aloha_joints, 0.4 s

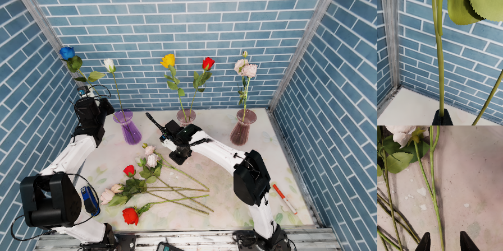R joints 45 120 107 -62 -2 -7, 325 25 125, 14 20 -97, 79 -61 -1, 30. L joints 5 96 75 10 -8 -16, 533 369 317, 96 21 -19, 25 -94 24, 1. Camera -60 -25 846, 63 0 -78, -2 -100 -2
[0.083, 1.676, 1.310, 0.174, -0.138, -0.274, 0.01, 0.786, 2.092, 1.861, -1.089, -0.034, -0.128, 0.32]

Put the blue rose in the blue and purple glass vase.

[0.063, 1.723, 1.215, 0.365, -0.125, -0.231, 0.00, 0.834, 2.284, 2.108, -1.230, -0.009, -0.097, 0.33]
